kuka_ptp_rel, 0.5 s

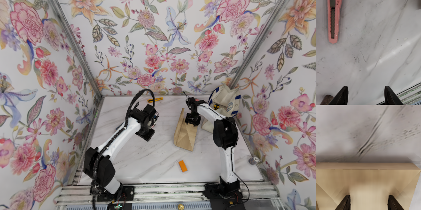R joints 14 131 106 -63 2 36, 433 -192 26, 6 -3 -100, -36 -93 1, 49. L joints -32 94 88 -77 0 3, 268 137 169, 9 -7 -99, -57 -82 1, 49. Camera -89 79 899, 63 -2 -77, -2 -100 1

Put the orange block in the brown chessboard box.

R: PTP_REL {A1 1.78, A2 -5.67, A3 2.17, A4 -10.06, A5 -0.34, A6 -0.64}
R: GRIP(48.4)
L: GRIP(48.5)
